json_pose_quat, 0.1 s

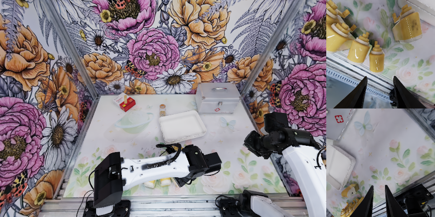R 220 -335 192, 35 0 -94, -66 -71 -25, 25. L 121 -30 130, 18 5 -98, 57 -82 6, 55. Camera -62 58 798, 65 -1 -76, -1 -100 0
{"right": {"position": [0.220, -0.335, 0.192], "rotation": [0.069, -0.909, 0.377, -0.162], "gripper": 0.025}, "left": {"position": [0.121, -0.030, 0.130], "rotation": [0.001, 0.948, 0.303, 0.094], "gripper": 0.055}}

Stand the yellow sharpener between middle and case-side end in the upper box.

{"right": {"position": [0.220, -0.336, 0.192]}, "left": {"position": [0.116, -0.022, 0.121], "rotation": [-0.029, 0.949, 0.296, 0.101], "gripper": 0.056}}
